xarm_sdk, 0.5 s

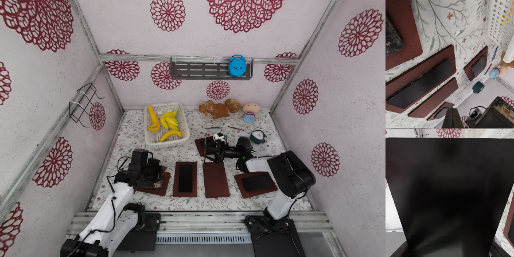R 288 -9 185, 3 100 -3, -5 -3 -100, 73. L 221 199 130, 51 -50 -70, 77 -9 63, 0. Camera -135 67 876, 64 -1 -77, 1 -100 2
right.set_servo_cartesian([288.4, -8.8, 185.0, -91.6, 2.6, -2.0])
right.set_gripper_position(676)
left.set_servo_cartesian([221.2, 199.4, 129.5, 138.2, 19.8, 66.4])
left.set_gripper_position(0)

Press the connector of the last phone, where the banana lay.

right.set_servo_cartesian([288.5, -8.8, 192.4, -90.9, 2.0, -2.0])
right.set_gripper_position(294)
left.set_servo_cartesian([202.1, 246.6, 86.6, 161.8, 8.1, 84.4])
